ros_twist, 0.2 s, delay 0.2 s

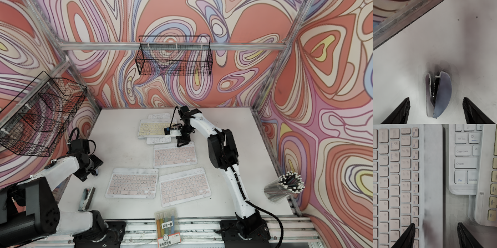R 434 -15 30, -8 42 -90, 99 10 -4, 57. L 262 434 47, 22 35 -91, 84 -55 -1, 70. Camera -53 -58 797, 63 -1 -78, -1 -100 0

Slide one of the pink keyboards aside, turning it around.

right_twist: {linear: {x: 0.002, y: -0.001, z: -0.046}, angular: {x: -0.02, y: -0.01, z: 0.03}}
right_gripper: {position: 0.051}
left_twist: {linear: {x: 0.001, y: 0.001, z: -0.048}, angular: {x: -0.01, y: 0.00, z: 0.02}}
left_gripper: {position: 0.064}
